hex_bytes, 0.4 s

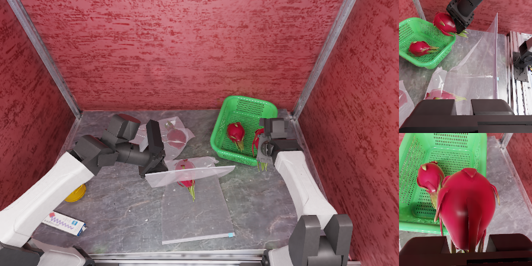R 249 726 472, 12 79 60, 98 -2 -18, 13. L -105 623 364, 77 61 18, 24 -1 -97, 0. Camera 886, 1 77 64, 100 -1 0

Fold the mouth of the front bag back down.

9AE7C59877E57EA820FFF73391C85D8027997F8FFF
